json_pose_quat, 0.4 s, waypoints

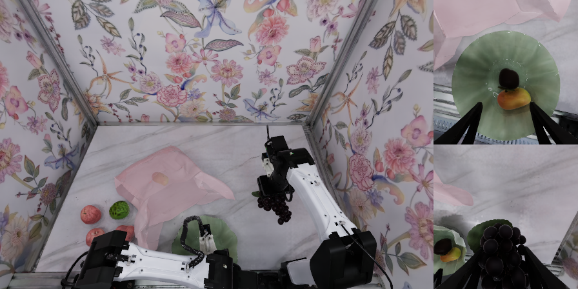R 255 -255 170, 15 1 -99, 18 -98 1, 61. L 63 -40 102, 51 12 -85, 21 -98 -1, 75. Camera -127 -62 884, 64 -1 -77, 0 -100 1
{"right": {"position": [0.255, -0.255, 0.170], "rotation": [0.000, -0.993, -0.092, -0.076], "gripper": 0.061}, "left": {"position": [0.063, -0.040, 0.102], "rotation": [0.035, -0.957, -0.099, -0.270], "gripper": 0.075}}

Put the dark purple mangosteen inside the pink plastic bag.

{"right": {"rotation": [0.000, -0.993, -0.092, -0.075], "gripper": 0.051}, "left": {"position": [0.103, -0.036, 0.036], "rotation": [0.051, -0.949, -0.163, -0.267]}}
